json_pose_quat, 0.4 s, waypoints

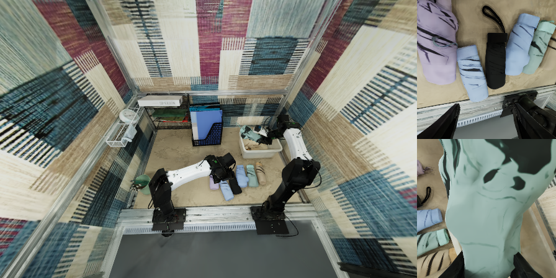R 415 -292 230, 39 49 -78, 90 -36 22, 45. L 170 -46 143, 4 -35 -94, 13 -93 35, 70. Camera -112 59 889, 63 -1 -78, -2 -100 -1
{"right": {"position": [0.415, -0.292, 0.230], "rotation": [0.086, -0.762, -0.558, -0.318], "gripper": 0.045}, "left": {"position": [0.170, -0.046, 0.143], "rotation": [0.178, 0.982, 0.068, 0.006], "gripper": 0.070}}

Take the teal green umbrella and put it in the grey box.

{"right": {"position": [0.433, -0.354, 0.204], "rotation": [0.001, -0.727, -0.655, -0.206], "gripper": 0.033}, "left": {"position": [0.147, -0.050, 0.116], "rotation": [0.002, 0.988, 0.153, -0.007]}}
